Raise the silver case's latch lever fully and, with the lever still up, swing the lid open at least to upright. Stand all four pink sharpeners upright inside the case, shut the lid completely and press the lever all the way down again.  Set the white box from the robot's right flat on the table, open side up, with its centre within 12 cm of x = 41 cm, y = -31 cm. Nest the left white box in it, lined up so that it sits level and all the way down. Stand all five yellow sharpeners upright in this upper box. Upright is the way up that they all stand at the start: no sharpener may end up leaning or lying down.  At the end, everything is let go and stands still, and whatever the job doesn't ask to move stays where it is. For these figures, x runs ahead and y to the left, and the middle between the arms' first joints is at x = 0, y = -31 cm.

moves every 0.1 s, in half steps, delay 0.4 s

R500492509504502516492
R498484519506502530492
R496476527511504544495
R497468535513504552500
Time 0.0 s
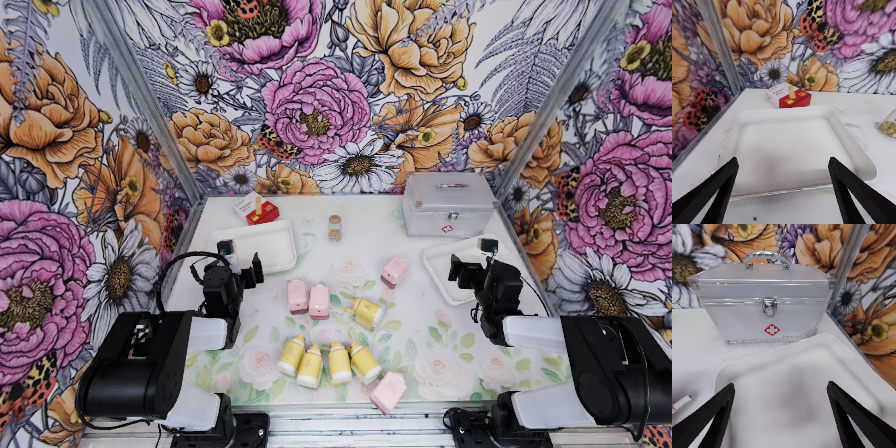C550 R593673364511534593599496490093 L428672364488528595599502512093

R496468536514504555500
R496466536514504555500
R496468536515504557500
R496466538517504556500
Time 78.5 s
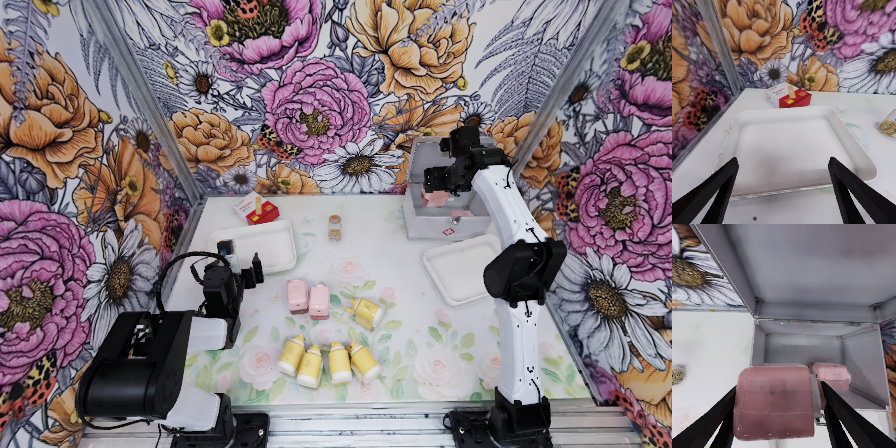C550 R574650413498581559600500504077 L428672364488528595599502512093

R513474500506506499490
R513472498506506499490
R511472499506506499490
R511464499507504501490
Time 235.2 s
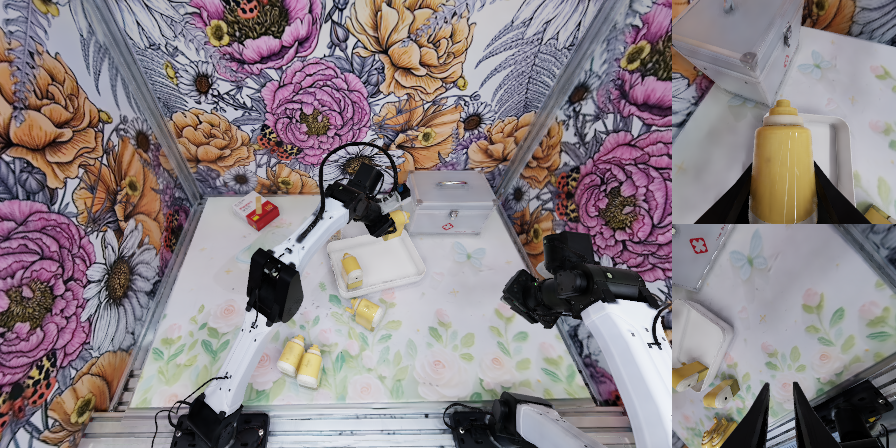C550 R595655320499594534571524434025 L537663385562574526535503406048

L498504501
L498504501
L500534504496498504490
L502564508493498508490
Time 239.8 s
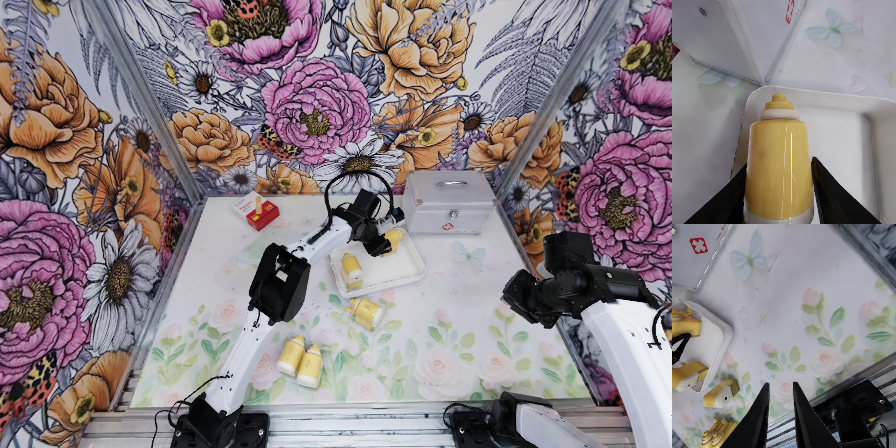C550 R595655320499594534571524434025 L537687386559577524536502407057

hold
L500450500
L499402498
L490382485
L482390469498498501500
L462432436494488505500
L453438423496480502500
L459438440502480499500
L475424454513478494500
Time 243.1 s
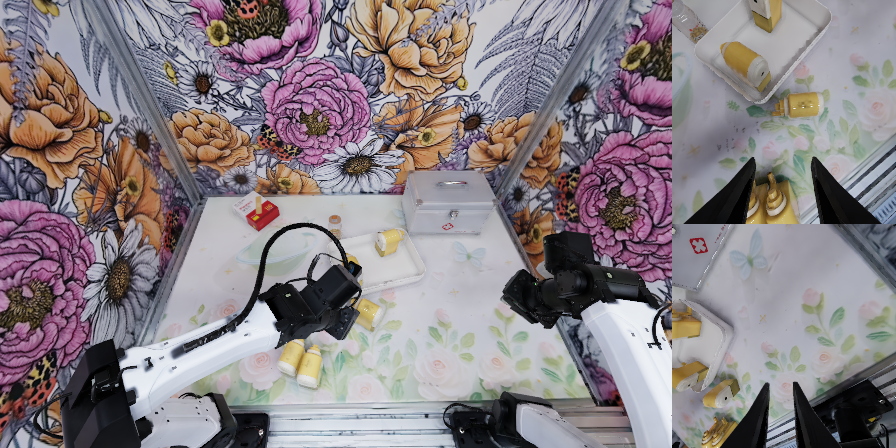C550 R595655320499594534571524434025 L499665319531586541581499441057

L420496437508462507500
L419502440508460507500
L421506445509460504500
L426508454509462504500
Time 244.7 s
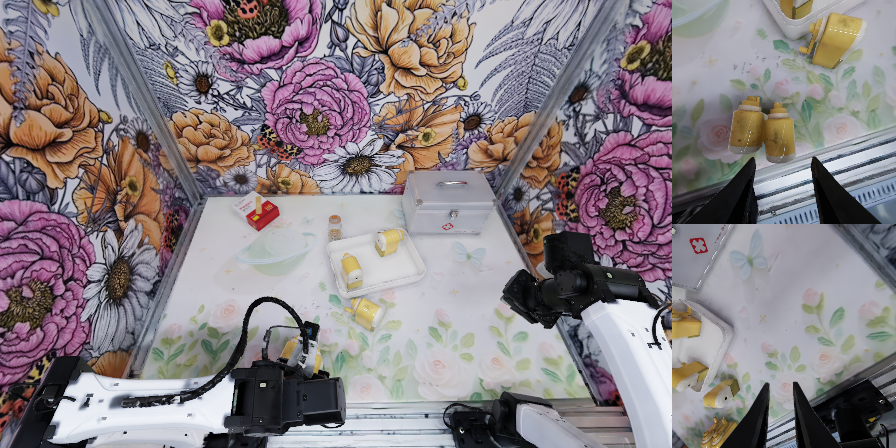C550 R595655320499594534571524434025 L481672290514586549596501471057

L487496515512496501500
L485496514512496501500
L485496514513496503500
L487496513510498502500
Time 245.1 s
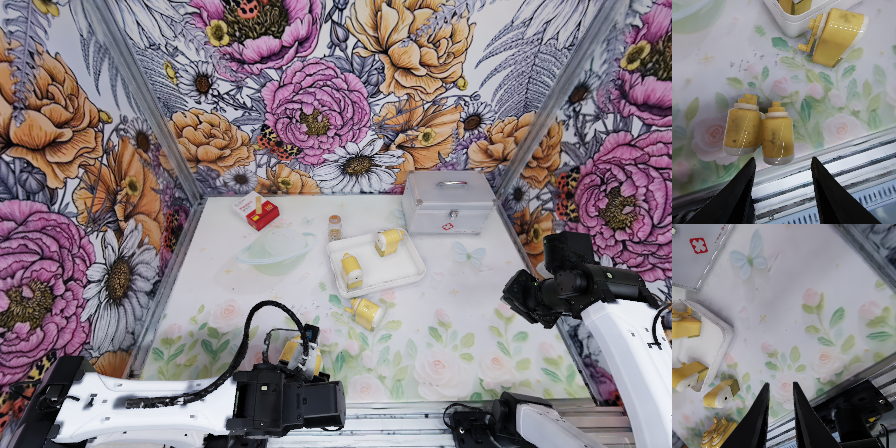C550 R595655320499594534571524434025 L482673289515586549596500471057

L491494509507498501500
L494496505
L495500503
hold
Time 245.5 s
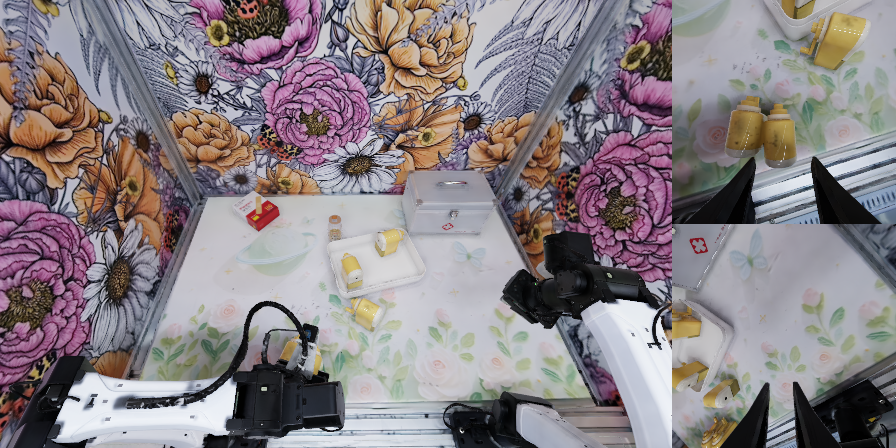C550 R595655320499594534571524434025 L481673290514584552596501472057

hold
hold
hold
L501522497
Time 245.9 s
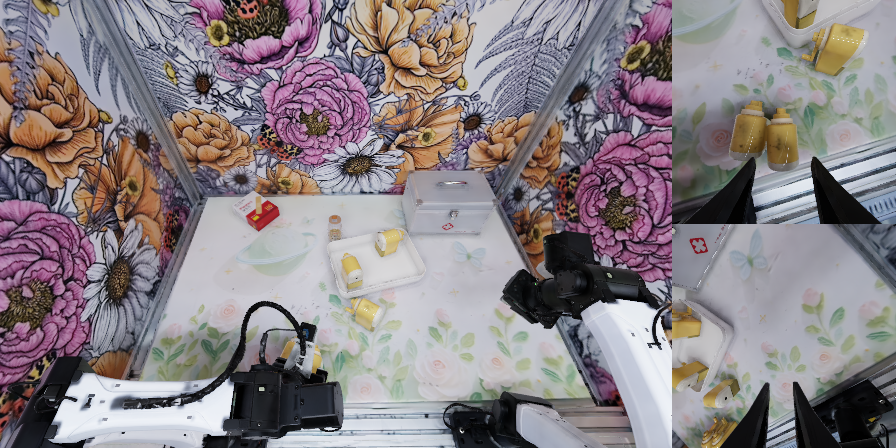C550 R595655320499594534571524434025 L481673291514583554596501473057

L503544496500498500500
L503542496
L511538499
L516532501499498494500
L513526500
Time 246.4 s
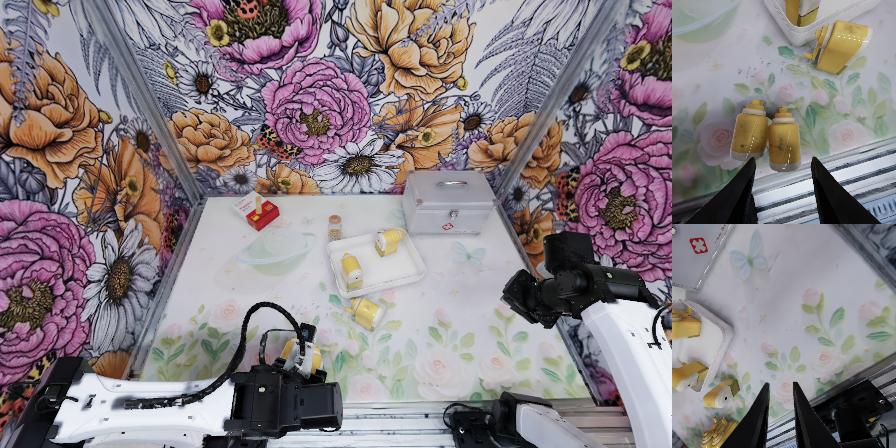C550 R595655320499594534571524434025 L480675291513583554596503473057

L513524500
L513524500
L509528500
L507528501
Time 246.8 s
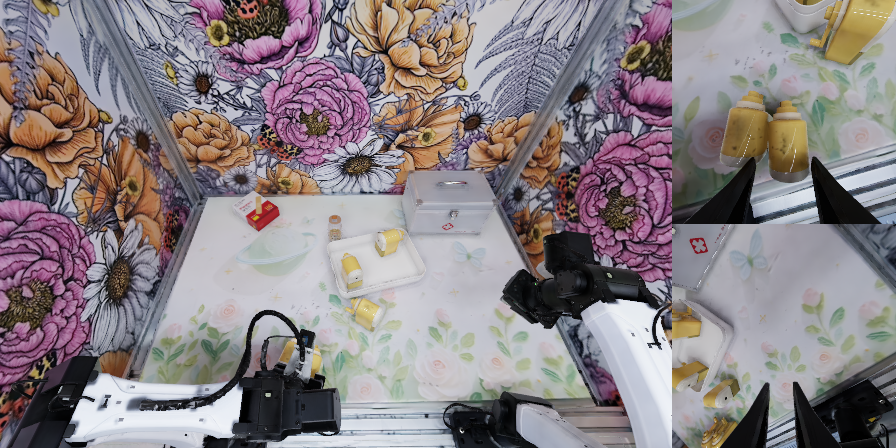C550 R595655320499594534571524434025 L479681291512583554596504473057

L509522500
L509520500
L508520498
L506522499
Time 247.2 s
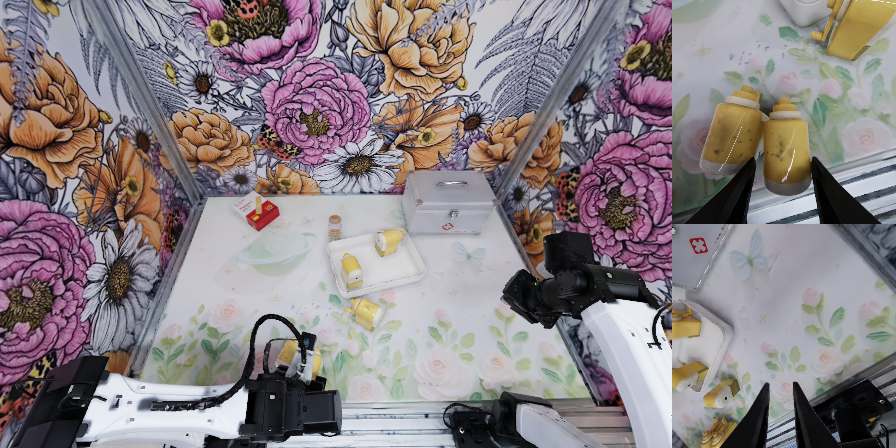C550 R595655320499594534571524434025 L479685291512583554596503474057

L506518499
L506512499
L506506499
L504504500
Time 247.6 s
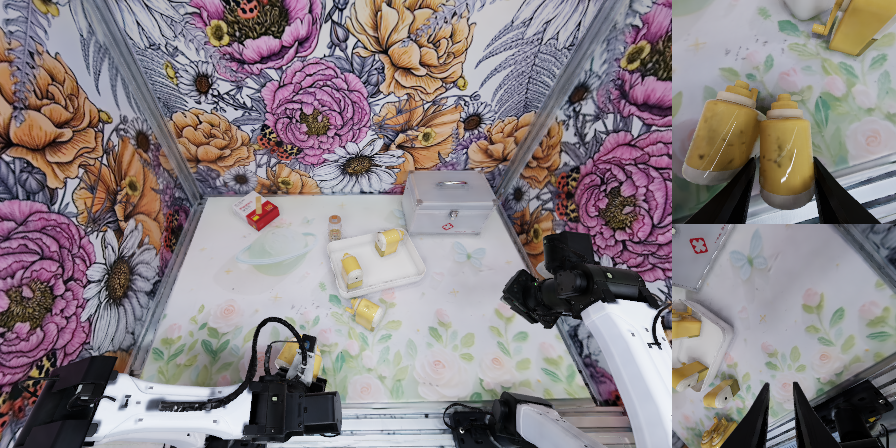C550 R595655320499594534571524434025 L480688291513583554596503474057

L504504500
L504504500500500500473
L502504499500500500473
L502502499500500500483
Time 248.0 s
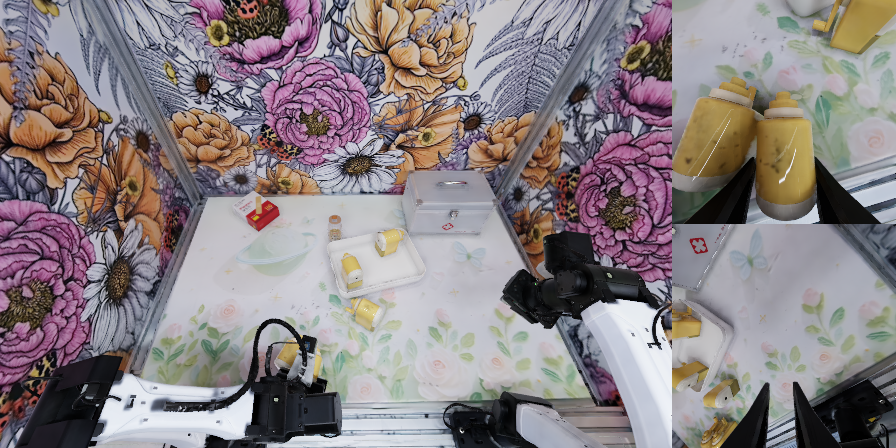C550 R595655320499594534571524434025 L480689291513583554596502474057

L500502500500500500483
L500502500500500500483
hold
hold
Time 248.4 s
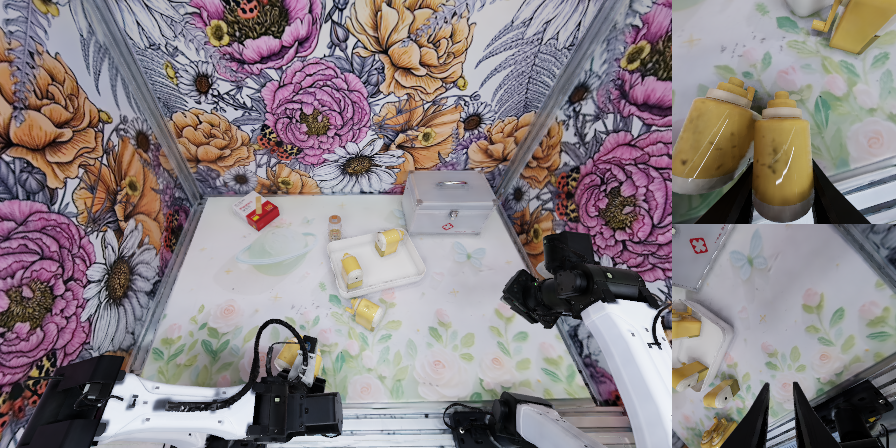C550 R595655320499594534571524434025 L480689291513583554597502474048

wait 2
L503454501500500496490
L508404503502498490490
L511356508503498487490
L513330513504498485490
L517342534505500497490
L517364552504498513490
L538388572506500513490
L561402581508504503490
L563430578507508496490
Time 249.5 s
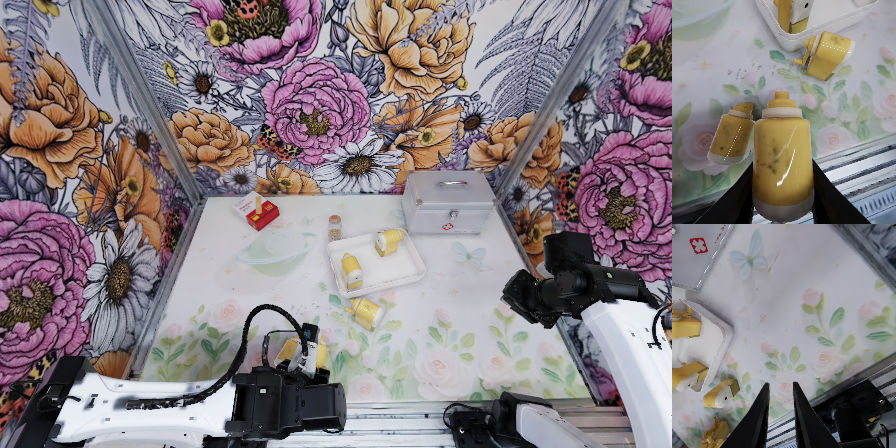C550 R595655320499594534571524434025 L485670292520581555596493475048

L565448572506510495490
L570458568507510492490
L572462569506510490490
L577460573509510487490
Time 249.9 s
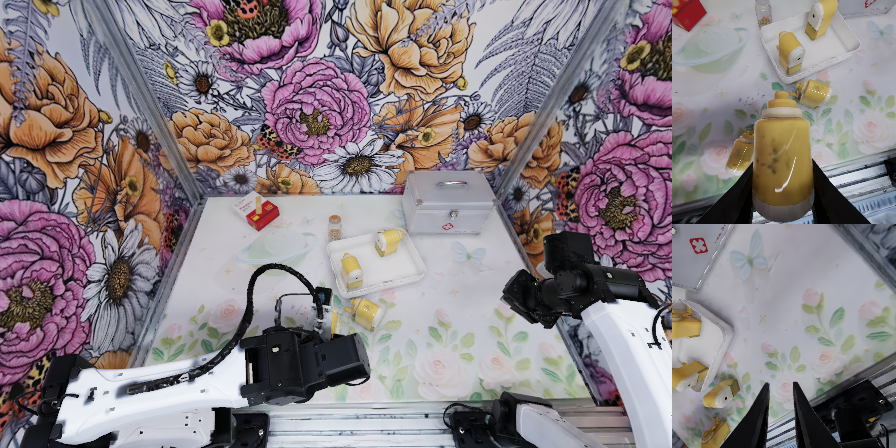C550 R595655320499594534571524434025 L491654303514580558598497480048

L579456577510508484490
L561458555508508485490
L563456555508506485490
L566456561511506486490
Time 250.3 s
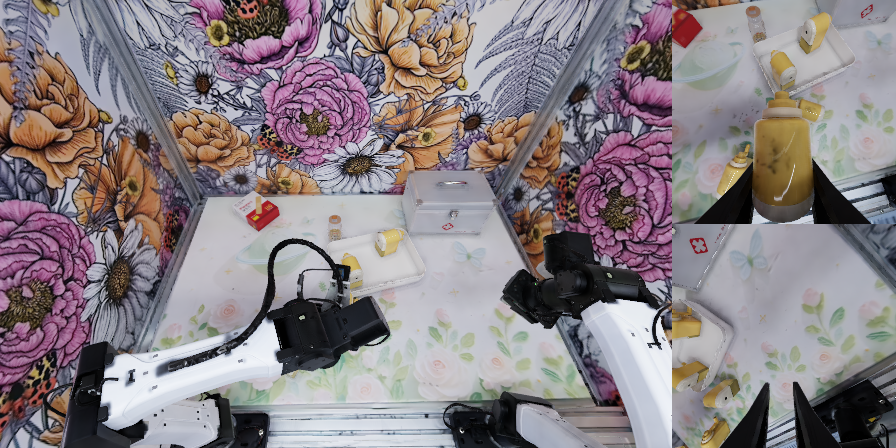C550 R595655320499594534571524434025 L499653314513580558598500479048

L574454577511504486490
L577458582510504484490
L577456582510506484490
L576454581512506483490
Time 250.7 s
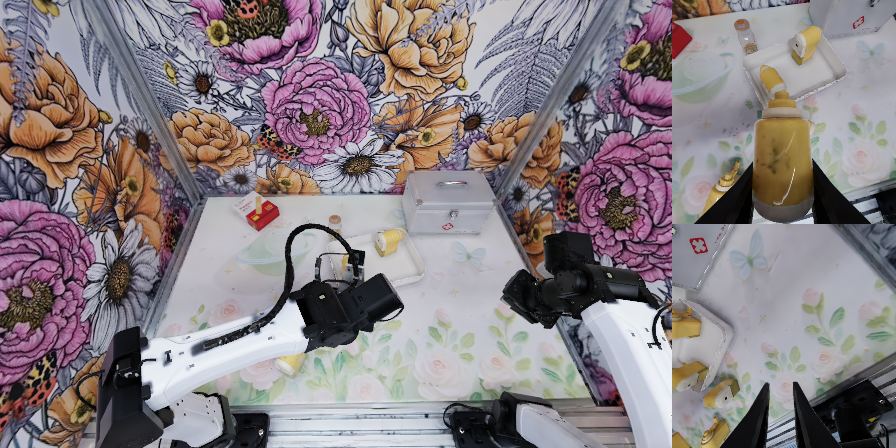C550 R595655320499594534571524434025 L507653322514580559598499478048

L576456581511506486490
L574460581508506489490
L563464573507504492490
L560464571507504492490
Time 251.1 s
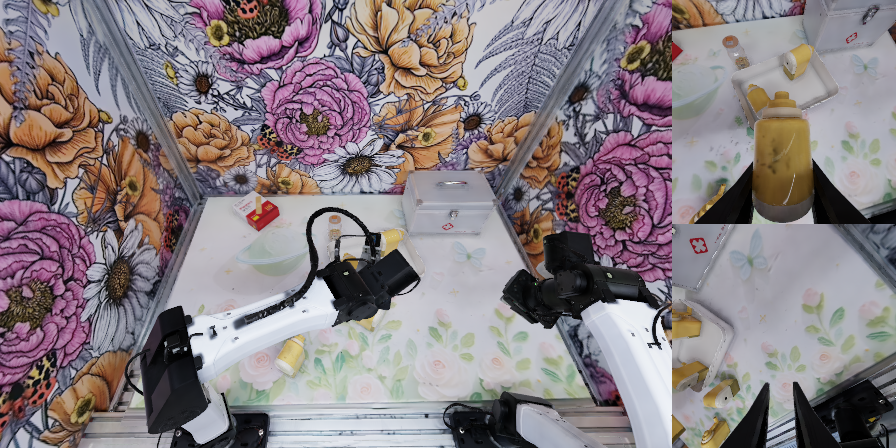C550 R595655320499594534571524434025 L515653332515579560598498479048

L556464568507504492490
L561462572507504492490
L563468576506504490490
L560476575505504493490
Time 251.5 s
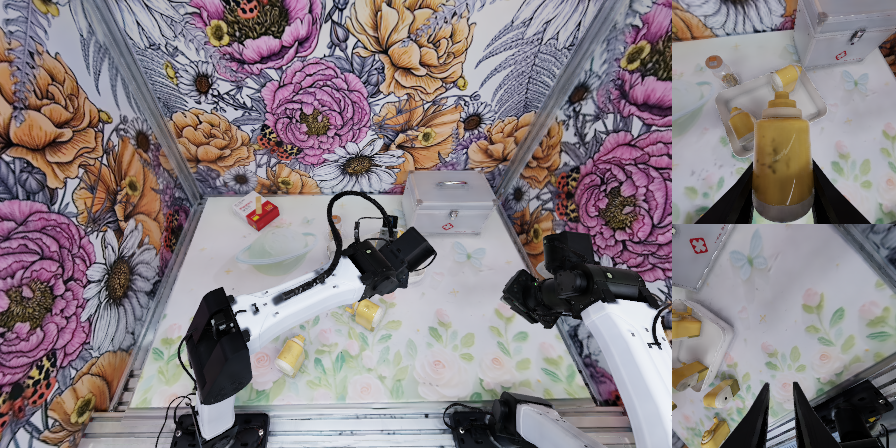C550 R595655320499594534571524434025 L527652345517577562598496479048

L555480569504506494490
L538480548504506496490
L521496530502506499490
L511506517498506501490
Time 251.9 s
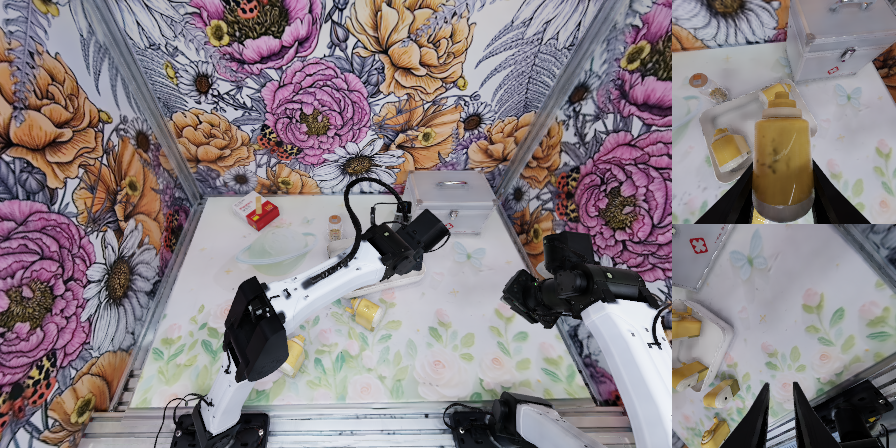C550 R595655320499594534571524434025 L537652356518576563598494479048

L513508518
L516506519501504497490
L514500520501504497490
L514492520503504496490
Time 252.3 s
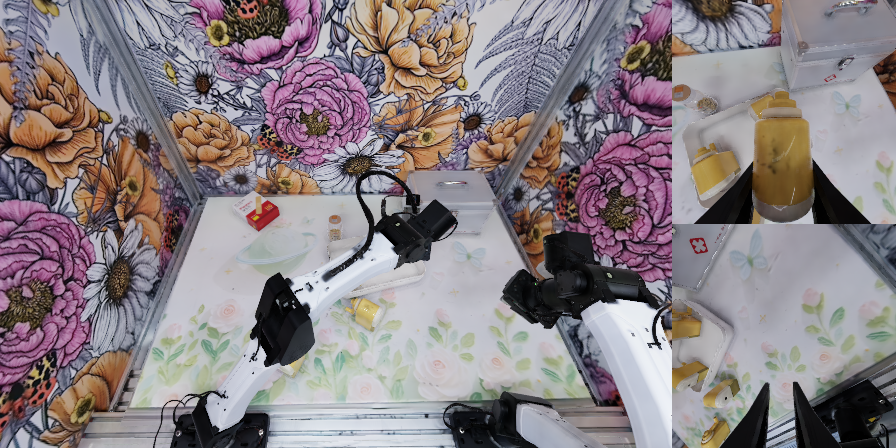C550 R595655320499594534571524434025 L543655363518576562598495478048

L513486521504504494490
L509486518504504494490
L510486520504502494490
L512488519502502495490
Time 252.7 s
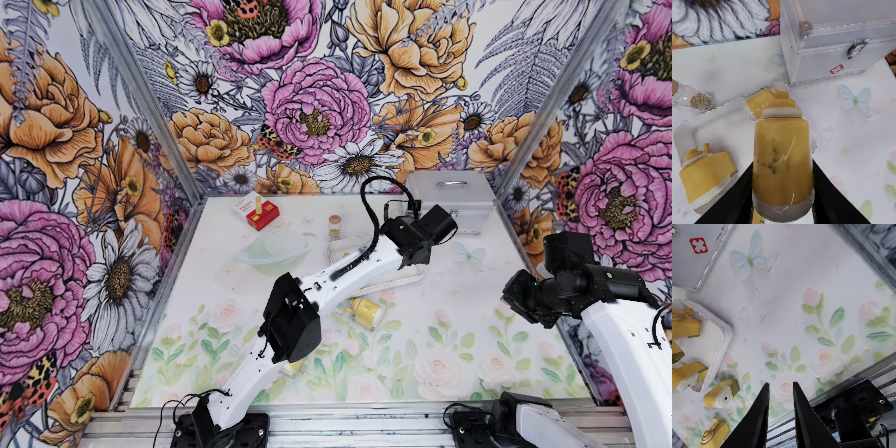C550 R595655320499594534571524434025 L544661364516578560597497478048

L513486518504502494490
L508482516504504494490
L504476513504504494490
L504472513504502494490
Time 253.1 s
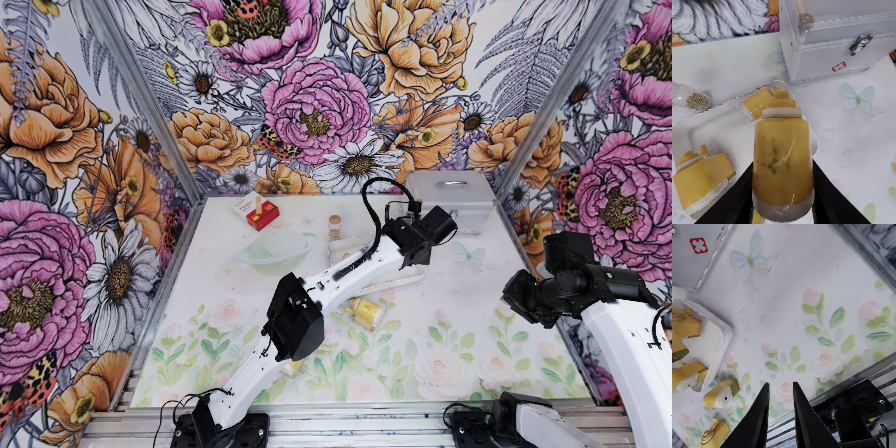C550 R595655320499594534571524434025 L544663364515579559597498478048

L504472513505502493490
L506472513505502493490
L506474513505502493490
L506474513505502493490
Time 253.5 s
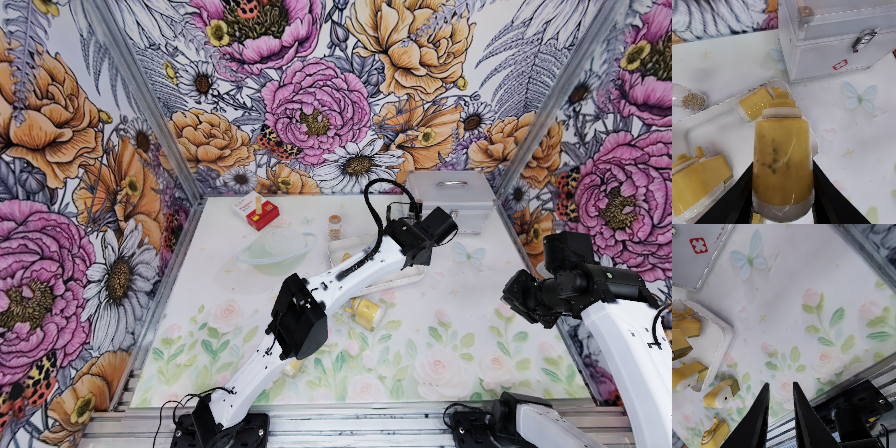C550 R595655320499594534571524434025 L545664365515580559597498478048

L507474510505502493490
L508478507504502494490
L505486502
L504490500
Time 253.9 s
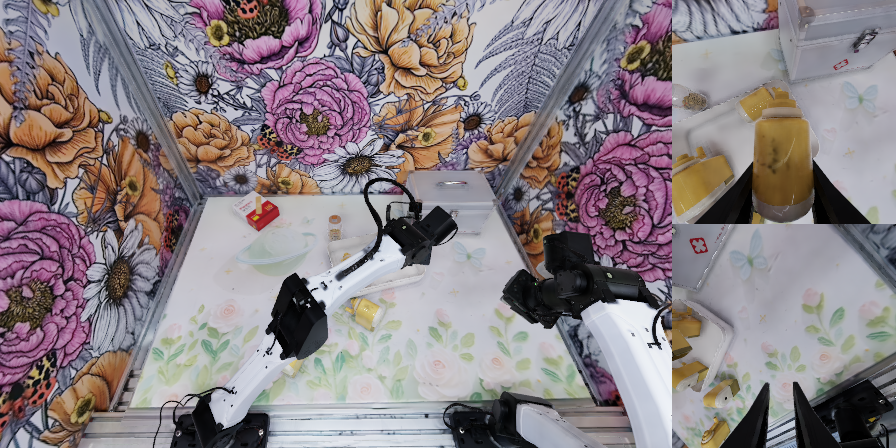C550 R595655320499594534571524434025 L545664365515580559597498478048

hold
hold
hold
hold
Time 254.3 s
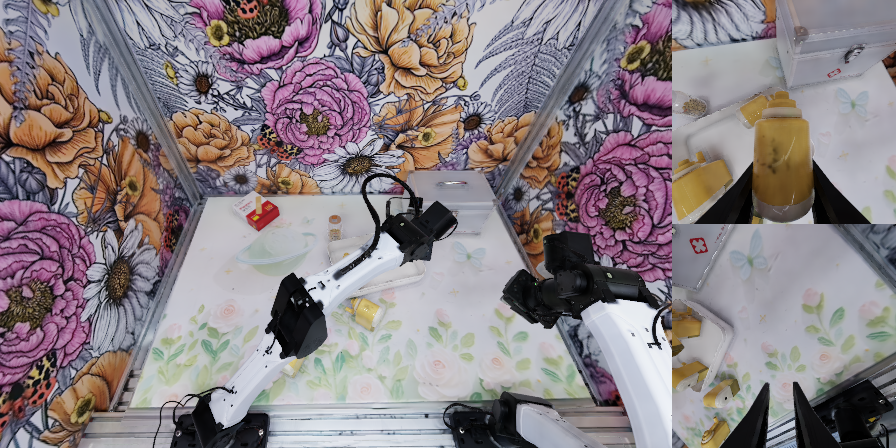C550 R595655320499594534571524434025 L546661367518578560597496477048

hold
L500534500496500506490
L501564502492502511490
L501570502492502511490
L501588502490502512490
L501588502490500512490
L502584504491500509490
L502568504493500508490
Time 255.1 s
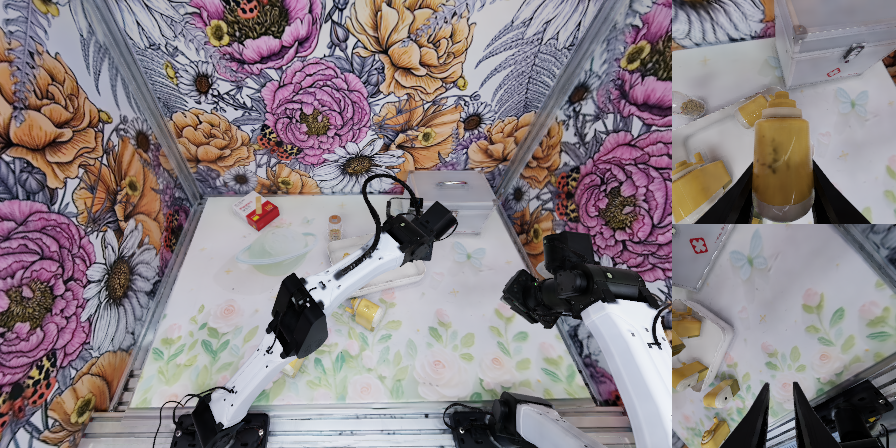C550 R595655320499594534571524434025 L546663367517579559597497476048

L499558503496500504490
L497546504
L497544504
L499532503
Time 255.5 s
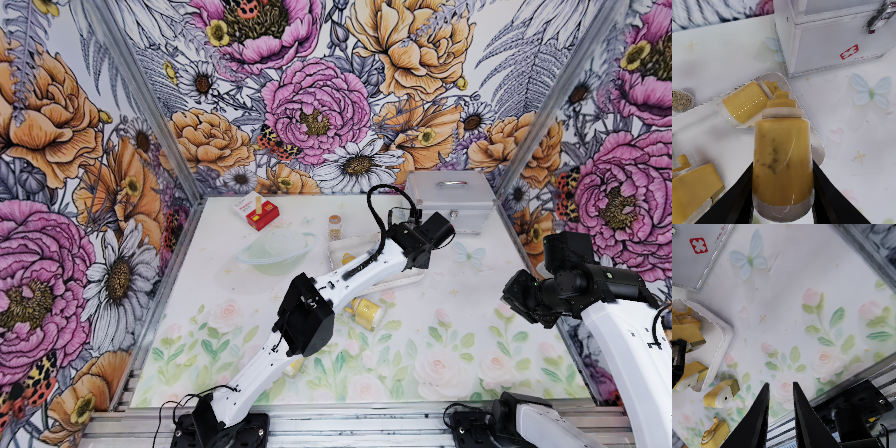C550 R595655320499594534571524434025 L547674367514582556597500476048

L500522504
L502518504
L498520501
L498518501
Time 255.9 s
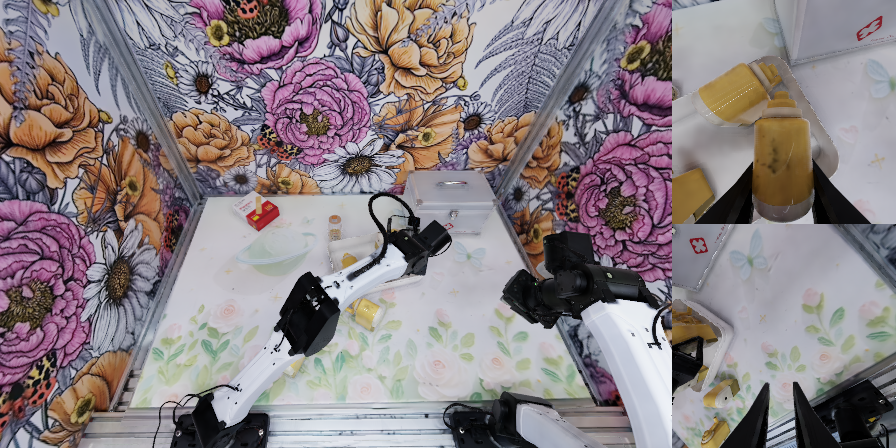C550 R595655320499594534571524434025 L546682366512583554597502475048

L498516501
L496508502
L496506500
L495506498
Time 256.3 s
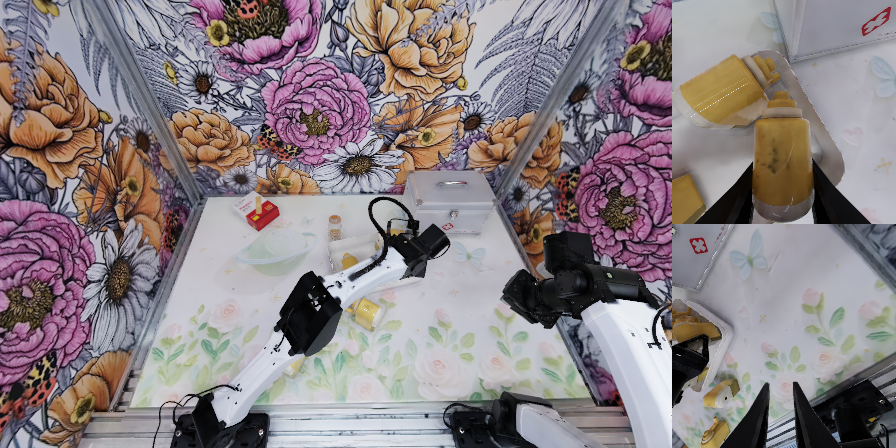C550 R595655320499594534571524434025 L547685367512583554597502475048

L495506498
L492506497
L492506497
L492506497
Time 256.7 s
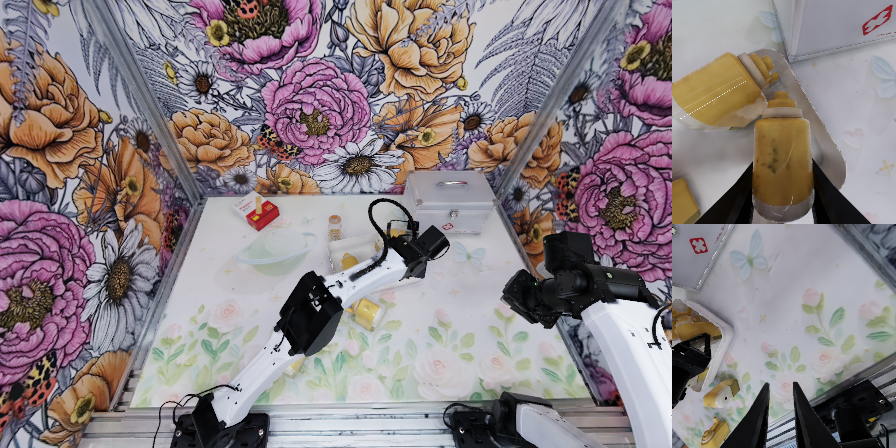C550 R595655320499594534571524434025 L547686367513583555597501475048

L491506496
L491506496
L492506497
L494506496
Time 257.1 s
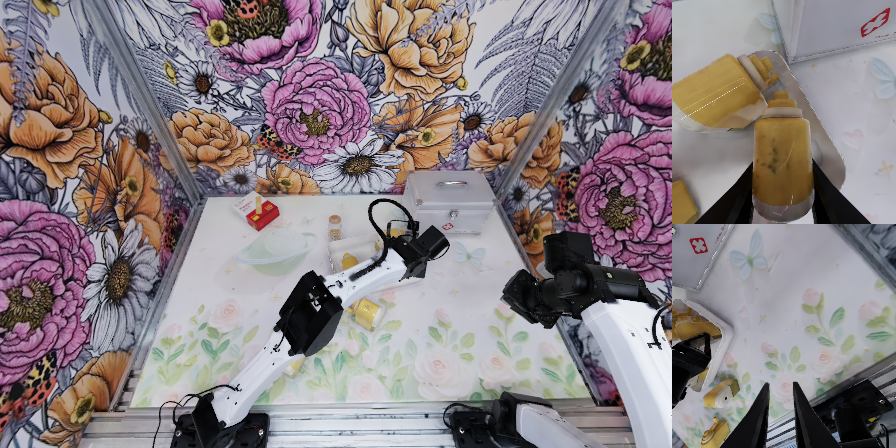C550 R595655320499594534571524434025 L547686367514582555597501475048

L494506496
L494506496
L494506496
L494506496
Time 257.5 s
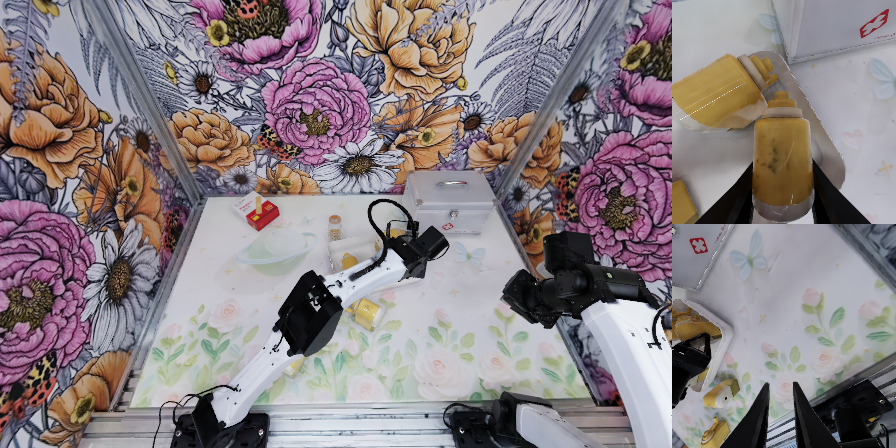C550 R595655320499594534571524434025 L547686367514582556597500475048

L494506496
L494504496
L495504498
L495504498
L496502497
L496502497
L497502499
L497502499499500503514
L497502499499500503510
L503502501500500500507
L513494507504500494500
L518492509505500493500
L518492509505500493500
L516492510505500493500
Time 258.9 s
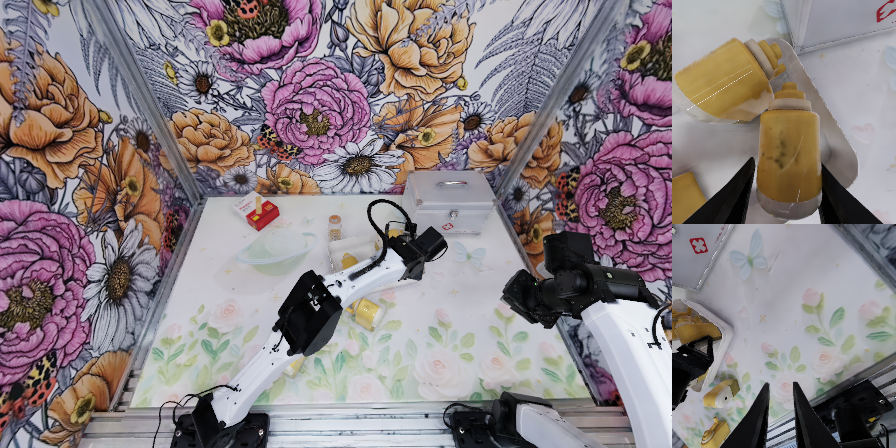C550 R595655320499594534571524434025 L544687366510584553597504476058

L513498507504500496500
L508504503
L504508500
L502508499
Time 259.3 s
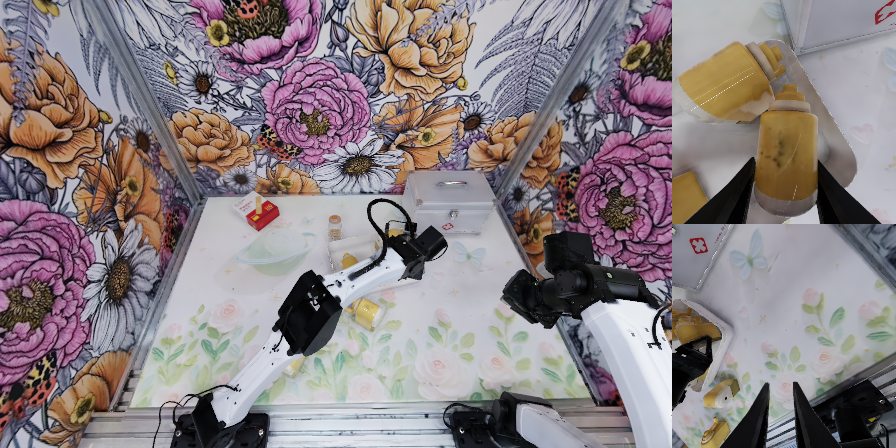C550 R595655320499594534571524434025 L545686366511584553597503476057

hold
hold
hold
hold
